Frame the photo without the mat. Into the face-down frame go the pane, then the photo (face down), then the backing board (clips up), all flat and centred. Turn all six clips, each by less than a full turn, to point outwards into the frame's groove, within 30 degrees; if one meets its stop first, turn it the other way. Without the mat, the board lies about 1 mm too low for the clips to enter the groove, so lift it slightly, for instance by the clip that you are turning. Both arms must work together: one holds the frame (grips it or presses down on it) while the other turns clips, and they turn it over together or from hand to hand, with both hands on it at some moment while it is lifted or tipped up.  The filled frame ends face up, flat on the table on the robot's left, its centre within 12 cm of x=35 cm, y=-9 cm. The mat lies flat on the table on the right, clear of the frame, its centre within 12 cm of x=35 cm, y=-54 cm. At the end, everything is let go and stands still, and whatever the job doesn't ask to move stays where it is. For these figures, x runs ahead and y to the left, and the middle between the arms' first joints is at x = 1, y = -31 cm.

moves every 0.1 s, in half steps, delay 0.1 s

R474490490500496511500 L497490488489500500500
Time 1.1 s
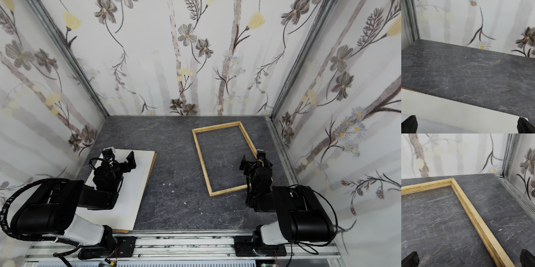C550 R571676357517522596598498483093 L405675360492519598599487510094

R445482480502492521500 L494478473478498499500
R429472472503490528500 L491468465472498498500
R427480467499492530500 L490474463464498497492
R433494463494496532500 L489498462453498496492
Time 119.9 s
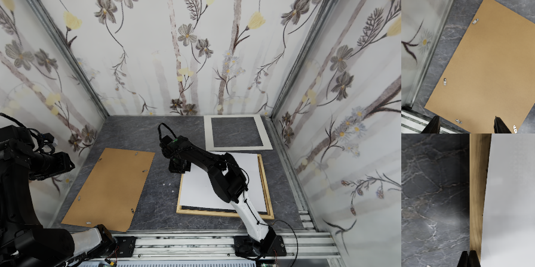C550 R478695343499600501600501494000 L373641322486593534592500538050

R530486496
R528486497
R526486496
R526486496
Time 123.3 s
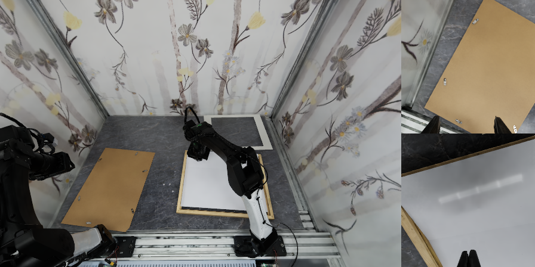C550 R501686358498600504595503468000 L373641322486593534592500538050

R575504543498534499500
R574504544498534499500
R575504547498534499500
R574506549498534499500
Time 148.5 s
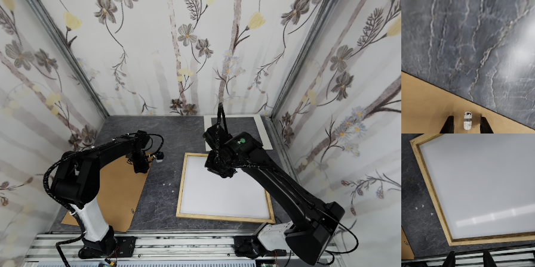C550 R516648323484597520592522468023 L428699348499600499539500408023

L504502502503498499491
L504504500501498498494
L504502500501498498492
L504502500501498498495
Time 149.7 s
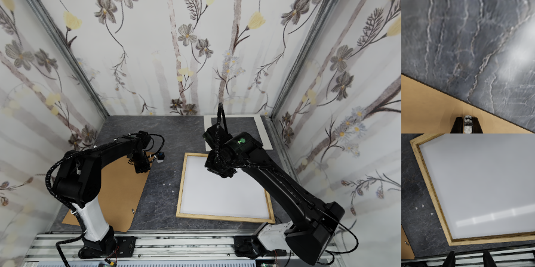C550 R516648323484597520592522468023 L431699348499600499540499408008

L562476537
L560480538
L556480536
L556480536500496504494
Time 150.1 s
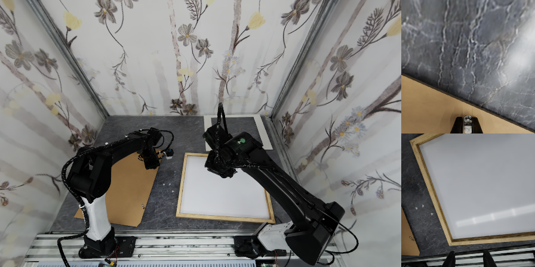C550 R516648323484597520592522468023 L442699353501600499538499408008

L557480534500496504494
L555482534500496504494
L543492526500496504494
L530502520500494504494
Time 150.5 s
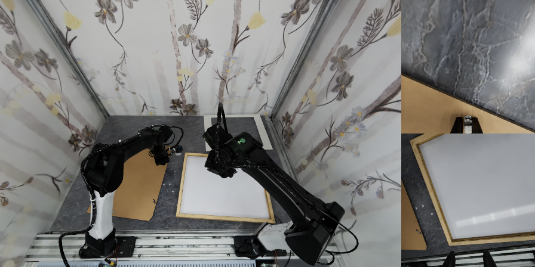C550 R516648323484597520592522468023 L453699359501600500538499408008

L511500514500496504494
L504494511
L499494506499498502514
L499496506499498502514
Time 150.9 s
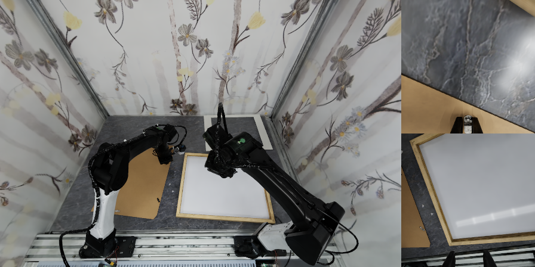C550 R516648323484597520592522468023 L456700360500600500540500408008

L498496505499498502513
L497494507
L498480510504500500500
L500464511510500498500
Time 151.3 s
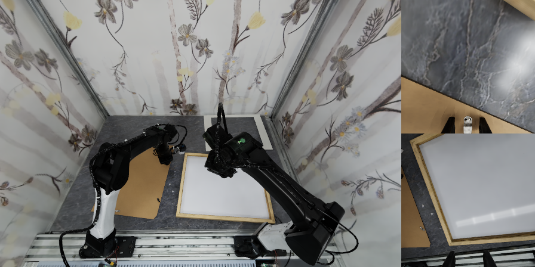C550 R516648323484597520592522468023 L456700360500600499540499408021

L500452511512500497500
L501438513515500496500
L501438513515500496500
L501440513515500496500
L499446513513500495500
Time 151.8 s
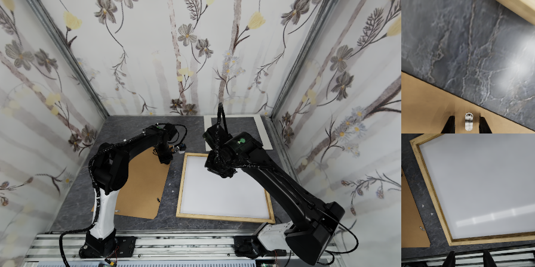C550 R516648323484597520592522468023 L457698361500600500540500408021

L500454511512500497500
L500456511511500496500
L498456510511500496500
L498462510510500498500
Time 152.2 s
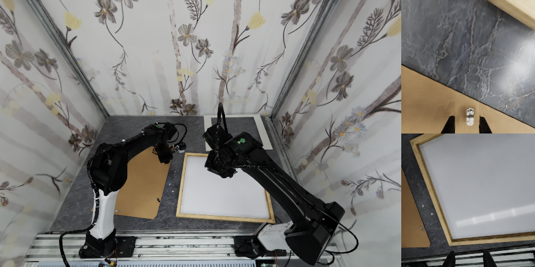C550 R516648323484597520592522468023 L457696361501600502540501408021

L499474508507500499500
L498490505
L497504501
L498506499
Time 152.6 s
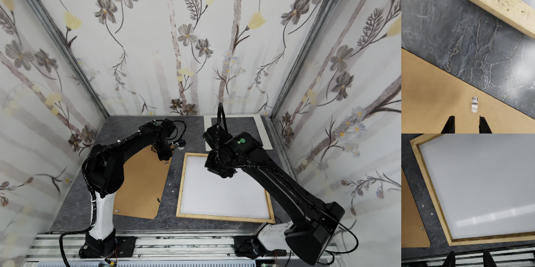C550 R516648323484597520592522468023 L457691362503600506540505409021

L498506499
L500506500
L500506500
L501506498
L500506500
L500506500
L500506500
L501506498
L500506500
L500506500
L498506499
L500504500
L500506500
L501504498
R471508496501494498500 L475498506498492499500
R443514490499486497500 L449492510498484499500
R420520488500482496500 L430486514498478499500
R417522493500484496500 L414486516497474501500
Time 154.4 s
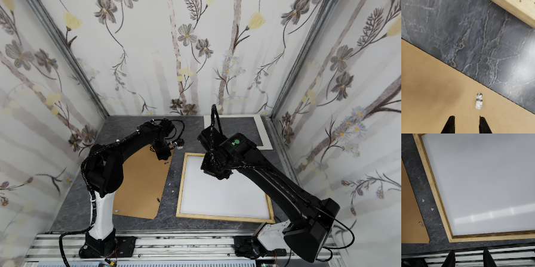C550 R511649321484597517594520473023 L454691364502600506543505410021

R422520498502486495500 L411488513497472501500
R423518500504486495500 L413486509498472499500
R446512504506490496500 L437486503498478499500
R446514502506490496500 L436486502498478499500
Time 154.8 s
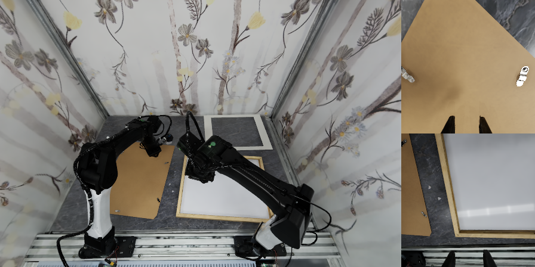C550 R497653318485598513597517484023 L439691368501600505555504417021

R445518501504488495500 L431486502498476499500
R430522499504484495500 L420486508498472499500
R445520501504486495500 L435486504500476500500
R447524500504484495500 L433486507500476500500
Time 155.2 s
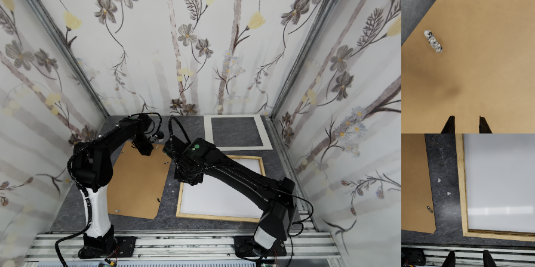C550 R487656317486598512598515492023 L428691370500600504565503424021

R443524501504482495500 L433486512501474498500
R430530499505476494500 L423486516501472498500
R445526500502480495500 L439486514501476498500
R450532499503478493500 L433494513498476499500
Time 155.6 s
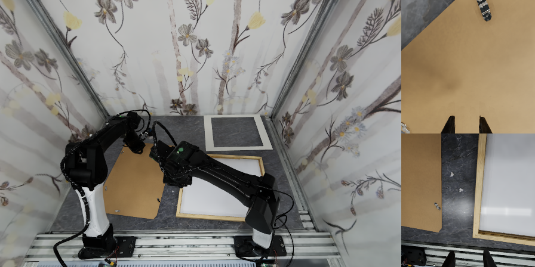C550 R477660315487599510599514500023 L416689373500600506573504432021

R451534498503476493500 L433500512496474498500
R438540496503470493500 L425502515494472499500
R452536494501474492500 L443502509496478498500
R454542495501472492500 L435502508496476498500
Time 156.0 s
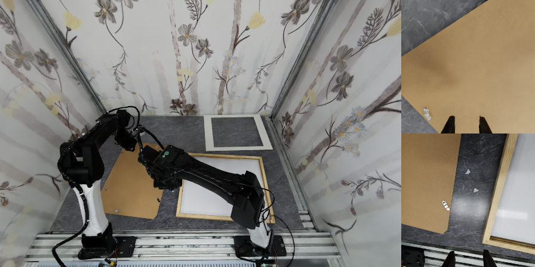C550 R468666314488599508599511511023 L405689376499600506581504442021

R456546495501468492500 L431504506495474498500
R451548496500466491500 L429506512496474498500
R451564491499460488500 L443520509496478498500
R457572489499458488500 L459534499495482498500
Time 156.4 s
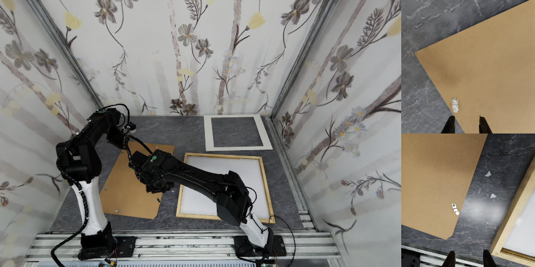C550 R459673314490599507597508524023 L394690379499600505587504451021

R472562489498462490500 L478532499496486498500
R479558493498464490500 L490522502498492499500
R480548495498466495500 L498510504
R483544499500470496500 L499506502
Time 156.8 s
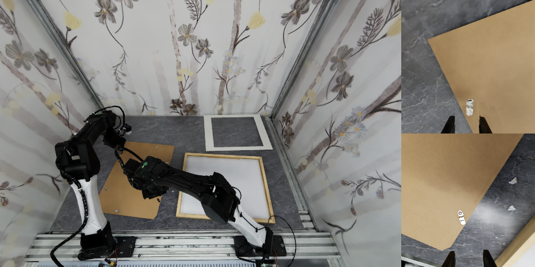C550 R455682312495600504592504539023 L389694378499600503590503456021

R488542497498472495500 L500506500
R490536498500476496500 L500506500
R492530499499480497500 L500506500
R495526498499482497500 L501506498
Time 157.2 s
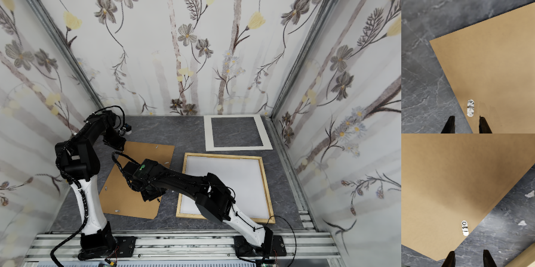C550 R453688312496600502587502550023 L389694379499600504590503457021

R496528498499484497500 L501504498
R499530497498486495500 L501504498
R499532497498486495500 L501504498
R502530496498488495500 L501504498
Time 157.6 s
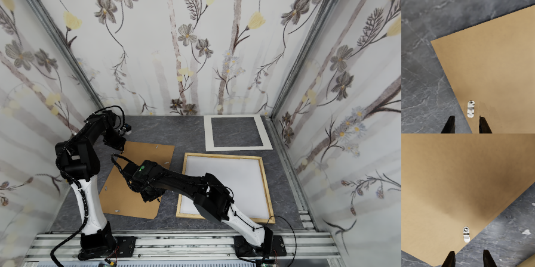C550 R452691312497600502584502555023 L389694379499600504591503458021

R502520496499490497500
R502514496499492497500
R502512496499494497500
R504512495497494497500
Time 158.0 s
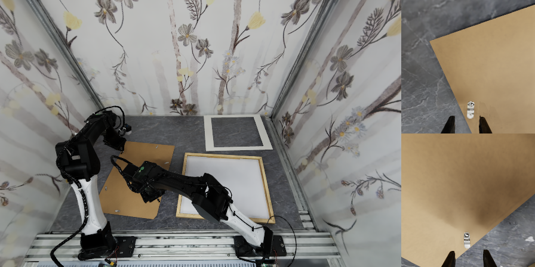C550 R451692312497600502582501557023 L389695379499600504591503458021

R504512495497494497500
R506512496499496497500
R506512496
R506510496
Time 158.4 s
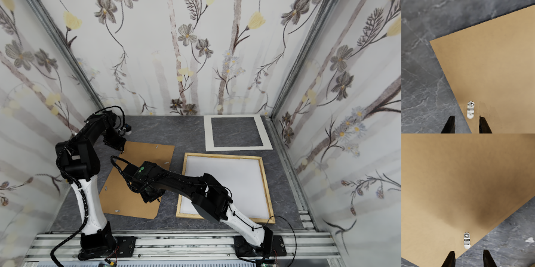C550 R451693312497600502581501558023 L389695379499600504591503458021

R506508496
R505506498
R503504499
hold
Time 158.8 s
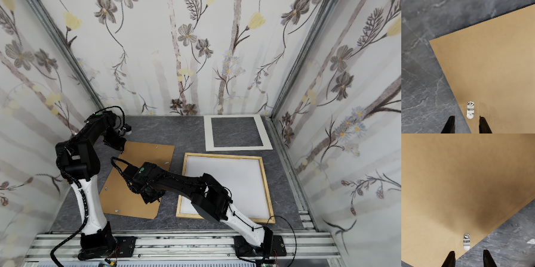C550 R452694312498600502581501559023 L389695379499600503591503458021

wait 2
R494502499 L501502503
R487504501 L505504504
R489512500499500497500 L505512502498500499500
R491514500497500497500 L504518502496500498500
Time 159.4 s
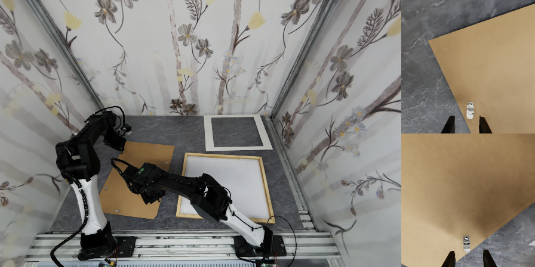C550 R451695311498600502581501559023 L389695379499600503591502458021

R498512499 L504518502
R501510498498500495500 L504518502496500498500
R500508500 L504514502
R502510501498500495500 L504516502496500498500
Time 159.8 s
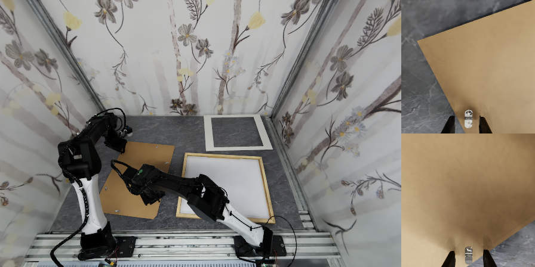C550 R451698311500600501581499559023 L389698378499600500591501458021

R502508501 L504512502
L504508502
L503502503
L503502503
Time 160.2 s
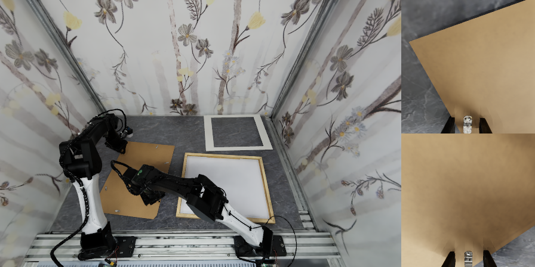C550 R451699311502600500580499559023 L389700378500600499591500458022

L503502503
L503502503
L503502503
L503502503
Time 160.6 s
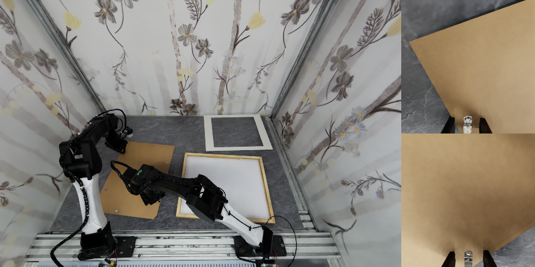C550 R451699311502600500580498559023 L389700378500600499591500458022

L503502503
L503502503
L503502503
L503502503
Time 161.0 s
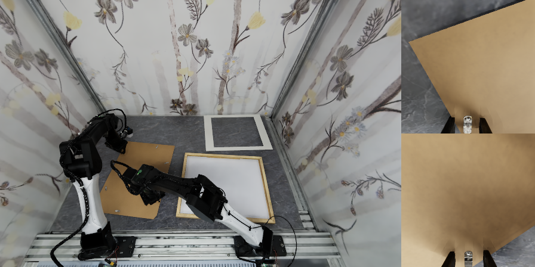C550 R451699311502600500580498559023 L389700378500600499591500458022

L503502503
L503502503
L503502503
L503502503
L503502503
L504502502
R500502500500500500490 L504502502500500500492
R500500500500500500490 L502500501500500500492
R500502500500500500490 L502502501500500500490
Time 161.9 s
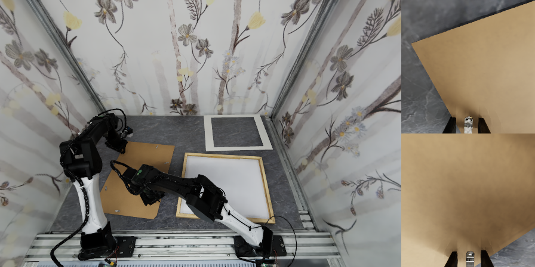C550 R451699311502600499580499559016 L389700378500600499591500458017

R503502499500500500495 L501502498500500500494
R503502499500500500490 L502502496498500499489
R501500498500500500492 L500500496497500501492
R501502498500500500494 L500502496497500501494
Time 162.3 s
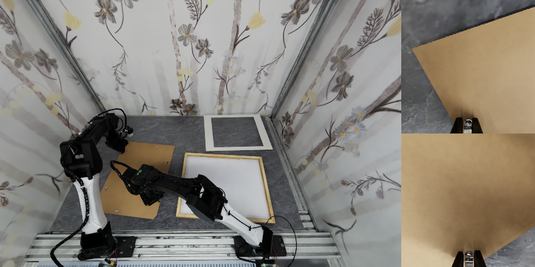C550 R451699311502600500580499560007 L389700379500600500591500458008

R501502498500502500494 L500502496497500501494
R502490501502504501494 L499490493499502502494
R501478503501506503494 L497478492502506501494
R499466502501506503494 L497468492
R500456500501506503494 L497460492
R498446499501506503494 L499450493
R496436500502506505494 L497438492
R495432502502506505494 L495430496
R494432504502504505494 L495428496
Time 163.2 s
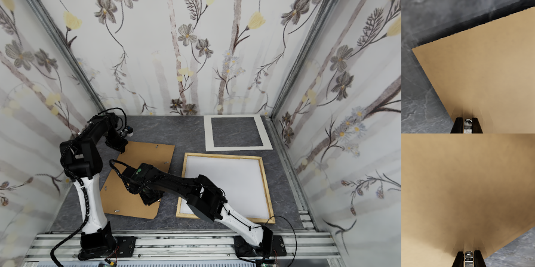C550 R451697311503600499581498559007 L390698378501600499591499458008

R495440502502504505494 L494438493
R495454502502504505494 L494450493
R497464501502504505494 L494458495
R494464504504504506494 L494458495
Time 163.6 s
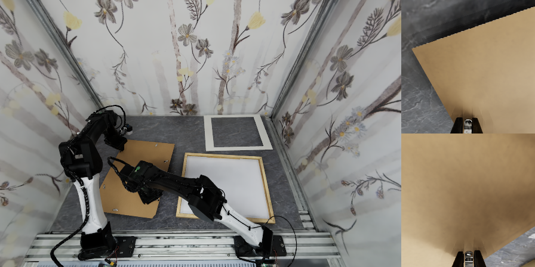C550 R451693311503600499581498559007 L390695379501600499591499458008

R492464503504504506494 L494458495
R494464504504504506494 L494458495
R494468504504504506494 L494460495
R496476505504504506494 L493466497
R496480505505502504494 L495468498
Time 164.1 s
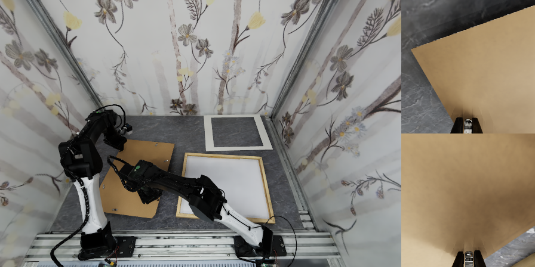C550 R451691310503600498581499558007 L390694378501600498590498457008

R496480505505500504494 L495472498
R497480503 L496478498
R499484502 L499488497
R499490502
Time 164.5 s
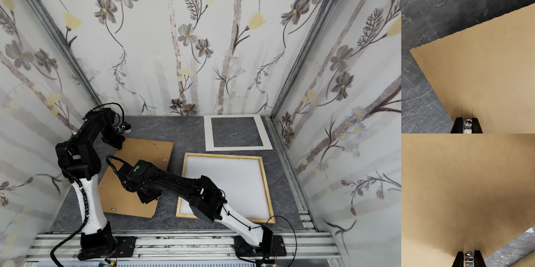C550 R451690311502600500581499558007 L389690378499600501590501456008

R499494502 L503504499
L502506501
L502506501
L502506501
L502506501
L502506501
L502506501
L502506501
L502506501
L502506501
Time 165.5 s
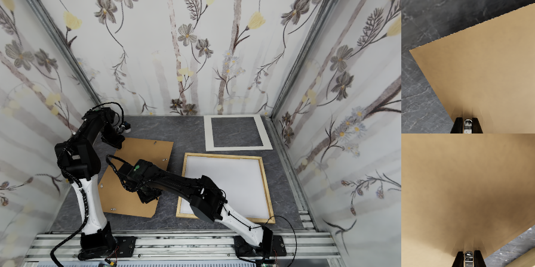C550 R451689311502600500581498558007 L389689378499600501590501456008

L502506501
L502506501
R505498502 L503506499
R513498506499498502494 L505504498
R531498514499494502494 L512504492498506499494
R546500521501488503494 L516504490500510500494
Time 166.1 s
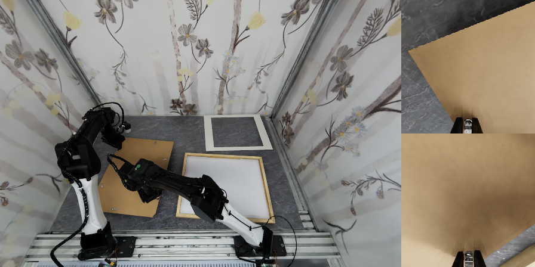C550 R453689311502600500582499558007 L390689378500600500590500456008

R560502527501482503494 L519502482500514500494
R567502532503478503494 L519498478502516501494
R552502530505478504494 L512490483505514502494
R553502533507476503494 L514488484505514502494
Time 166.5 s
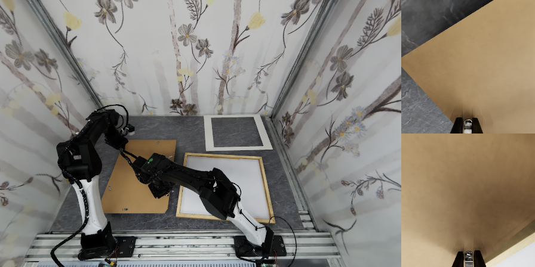C550 R464688315503600497579500561007 L394690374501600497587498450008

R554506535507472503494 L517490486505516502494
R560508538505472502494 L520494485505518502494
R568506544505472502494 L524494480505520502494
R569506546505472502494 L523494478505520502494
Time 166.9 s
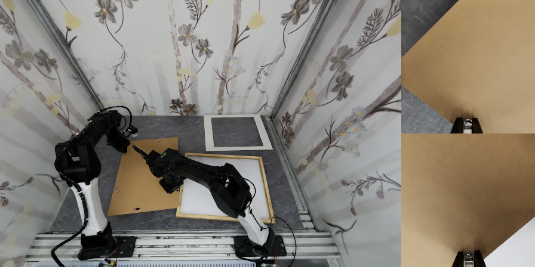C550 R473687319502600497574500567007 L398689372501600497584498445008

R563506541505470502494 L524494480507520503494
R563506541505468502494 L526496477507520503494
R564508542505468502494 L529498474507520503494
R558510537505470502494 L527498475505518502494
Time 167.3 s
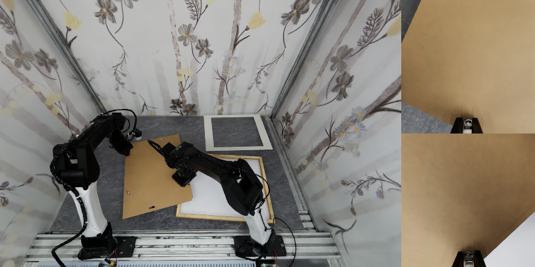C550 R487686327502600498567500575007 L404688366501600497577498436008

R562510539505470502494 L532500473505520502494
R562510539505468502494 L534500469505520502494
R555510534504470502494 L528504467505518502494
R559510535504468502494 L532504464505518502494
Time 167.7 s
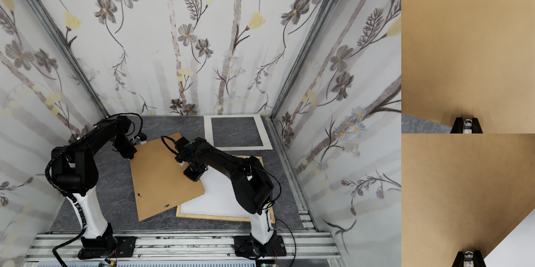C550 R499686333502600498559500581007 L411688360501600498570498429008

R560510538504466502494 L538504460505520502494
R552512530504470502494 L531506466503516503494
R555510534504470502494 L539504463503518503494
R559512535504468502494 L543506458503518503494
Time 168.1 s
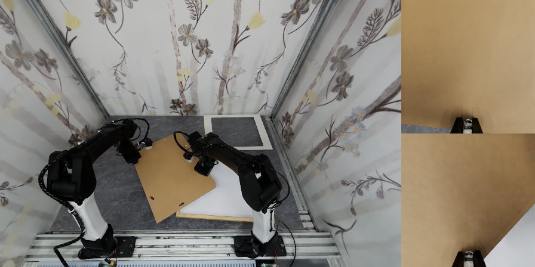C550 R510686339502600500550499587007 L419687354501600499563499422008

R546514529501470503494 L531508459503516503494
R550512529501470503494 L538508456503516503494
R549512528501468503494 L541508453503516503494
R540514523499470502494 L535508457501514503494
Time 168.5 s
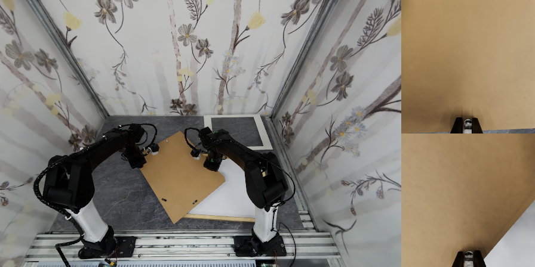C550 R519686345502600500540499591007 L427687347501600500554499416008

R546514521499472502494 L541508453501514503494
R544514520499470502494 L545508450501512503494
R540514518499470502494 L541510448501510503494
R543514517499472502494 L546508446501510503494
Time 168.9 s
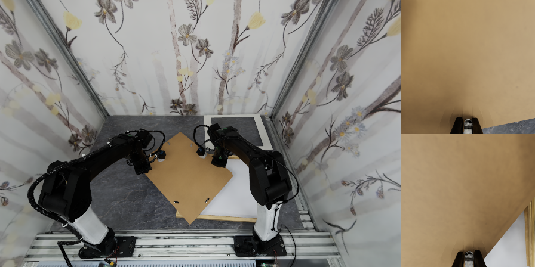C550 R528686349502600501531498595007 L436687339501600500545500411008

R542514519499470502494 L548508447501510503494
R538514517499472502494 L545510450501508503494
R538514517497472501494 L550510448501508503494
R537514519497470501494 L552510447501508503494
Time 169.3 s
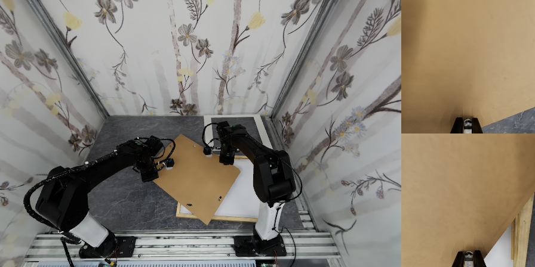C550 R536686352502600501521498598007 L446687331501600500536500407008

R535514520497472501494 L552508449501506503494
R532514521497472501494 L552508447499508502494
R529518518495472502494 L551510444498506504494
R527522514495472502494 L551512444497506503494
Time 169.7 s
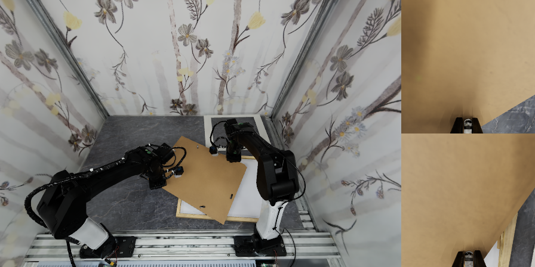C550 R544684356502600503511497599007 L457686323501600502527501404008

R525526513492472503494 L553512441496508505494
R522530510492472503494 L553510441496508505494
R522530510492474503494 L553510445496506505494
R523532508492474503494 L557510447496506505494
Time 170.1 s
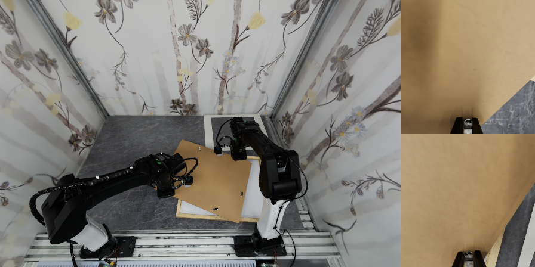C550 R549684358502600504500496600007 L468686314502600502518502402008

R525534507491476505494 L560510450493504506494
R525534509491476505494 L560510450493506506494
R521536507489474504494 L562510449493508506494
R516536507489474504494 L564510446493510506494
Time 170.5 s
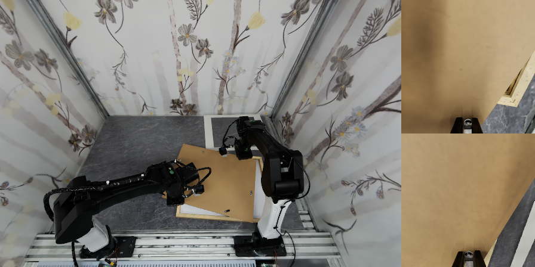C550 R555684359502600503491497600007 L479686306501600502511502401008

R515536505489474504494 L561510448493508506494
R508536501491480505494 L538512464493502506494
R504540500489482504494 L531514470493500506494
R503542499489484504494 L528514473493500506494
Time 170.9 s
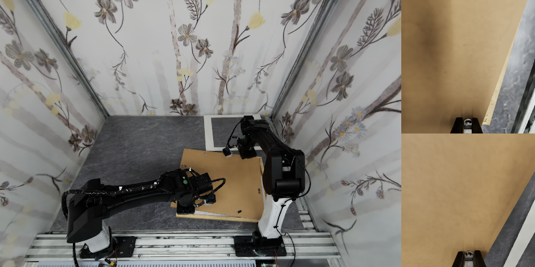C550 R559684360501600503482497598007 L489685299501600502504502400008

R504544500489486504494 L533514471493502506494
R500544500489488504494 L527516475493502506494
R496550498489490506494 L515518481491502505494
R494556499487490505494 L508520486490500507494
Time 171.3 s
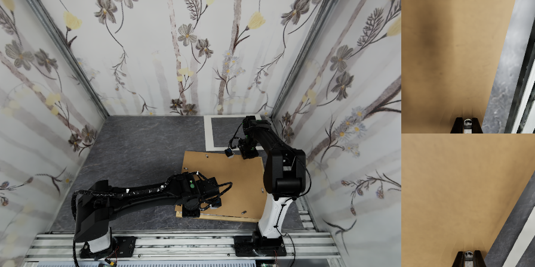C550 R561684360501600502478498598007 L494686296500600501503501400008

R494558499487492505494 L505522489490500507494
R493558497487494505494 L504522491490500507494
R491556496489494506494 L500522491490500507494
R492556494489496506494 L499520493490500507494
